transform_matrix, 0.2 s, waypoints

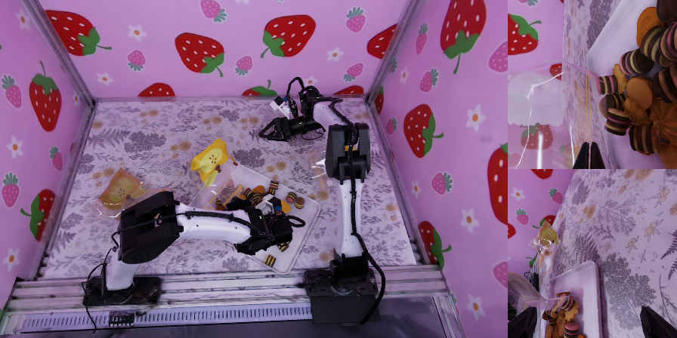R 470 -121 107, 0 91 -42, 49 -36 -79, 90. L 227 -12 104, 86 23 -45, -41 -19 -89, 2. Camera -182 -36 913, 54 -4 -84, -4 -100 2
right matrix: 0.870 0.493 -0.002 0.470 0.209 -0.363 0.908 -0.121 0.447 -0.790 -0.419 0.107; gripper: 0.090
left matrix: 0.293 -0.411 0.863 0.227 -0.954 -0.188 0.234 -0.012 0.066 -0.892 -0.447 0.104; gripper: 0.002

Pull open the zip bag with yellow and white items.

right matrix: 0.869 0.496 -0.004 0.469 0.207 -0.355 0.912 -0.122 0.450 -0.793 -0.411 0.106; gripper: 0.091
left matrix: 0.299 -0.381 0.875 0.227 -0.954 -0.109 0.279 -0.004 -0.011 -0.918 -0.396 0.104; gripper: 0.000
